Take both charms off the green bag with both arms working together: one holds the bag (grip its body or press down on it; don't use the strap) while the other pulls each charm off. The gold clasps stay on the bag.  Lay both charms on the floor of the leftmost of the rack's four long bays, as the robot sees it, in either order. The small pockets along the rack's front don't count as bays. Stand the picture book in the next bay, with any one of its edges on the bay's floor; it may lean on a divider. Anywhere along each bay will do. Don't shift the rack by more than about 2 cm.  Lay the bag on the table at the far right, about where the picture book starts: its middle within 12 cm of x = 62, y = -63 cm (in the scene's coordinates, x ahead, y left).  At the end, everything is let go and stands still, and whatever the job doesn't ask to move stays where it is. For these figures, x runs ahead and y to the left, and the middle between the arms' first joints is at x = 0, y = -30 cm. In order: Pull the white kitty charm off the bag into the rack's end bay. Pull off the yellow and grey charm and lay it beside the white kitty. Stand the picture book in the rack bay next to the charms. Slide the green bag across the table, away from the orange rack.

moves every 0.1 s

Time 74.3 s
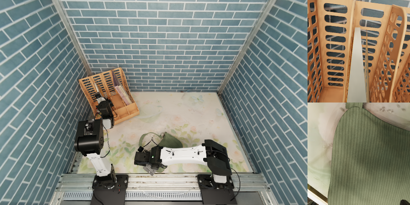C550 R498707303499597525561481577084 L404675405452508587586484549014

L499484501510500502490
L499492501508500501490
L500498500504500501490
L500503500502500501490
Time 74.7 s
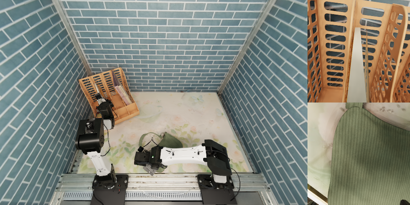C550 R498707303499597525561481577084 L404677405452506587586484549014

L500509500498500500490
L499516499495500500490
L500515499495500500490
L500515500495500500490
L500515500495500500490
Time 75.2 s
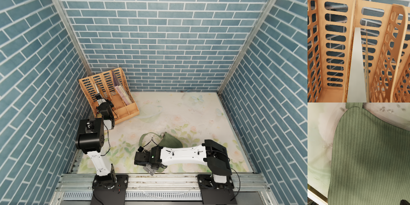C550 R498707303499597525561481577084 L404677405452506587586484549014

L499515500495500500490
L499514500495500500490
L500514500495500500490
L500514500495500500490
L500514500495500500490
L499514499495500500490
L500514499495500500490
L500514499495500500490
L500514500495500500490
L500514499495500500490
L500514499495500500490
L500514499495500500490
L499514499495500500490
L500514499495500500490
L500514499495500500490
L500514499495500500490
L499514499495500500490
L500514499495500500490
